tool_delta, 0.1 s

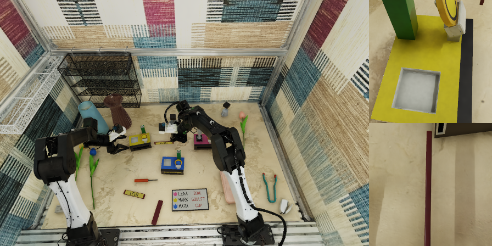R -72 816 540, -55 84 -4, -7 0 100, 3. L -319 830 536, 74 61 30, 35 4 -94, 67. Camera 887, -1 78 62, 100 1 0

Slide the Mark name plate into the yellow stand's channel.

R500500500500500500497 L507496511491483504526
